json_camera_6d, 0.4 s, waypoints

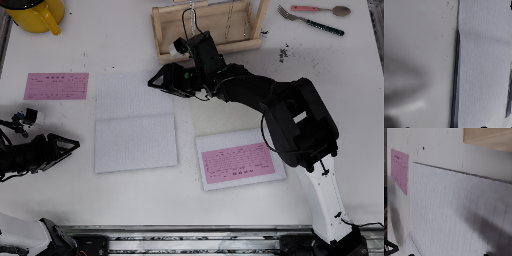R -91 -117 918, -84 8 54, 55 16 82, 49. L -308 52 848, 69 -13 72, 63 -38 -67, 50. Camera 852, -1 -35 -94
{"right": {"position": [-0.091, -0.117, 0.918], "rotation": [0.019, -0.984, 0.175, 0.545, 0.157, 0.823], "gripper": 0.049}, "left": {"position": [-0.308, 0.052, 0.848], "rotation": [-0.360, -0.914, 0.184, 0.632, -0.384, -0.673], "gripper": 0.050}}

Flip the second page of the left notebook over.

{"right": {"position": [-0.080, -0.098, 0.939], "rotation": [0.030, -0.972, 0.234, 0.605, 0.204, 0.769], "gripper": 0.050}, "left": {"position": [-0.267, 0.083, 0.837], "rotation": [-0.366, -0.906, 0.212, 0.468, -0.376, -0.800], "gripper": 0.050}}
